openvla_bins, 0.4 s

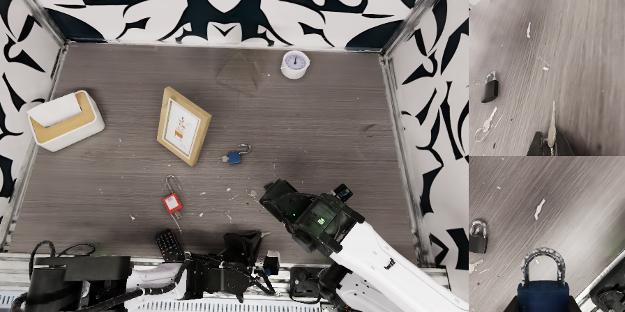R 162 157 638, 18 18 97, 61 75 -25, 37. L 62 220 726, 66 -32 68, 17 95 27, 13. Camera 777, 1 -34 -94

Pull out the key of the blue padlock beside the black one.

128 128 128 128 128 128 0 129 129 109 128 126 128 76
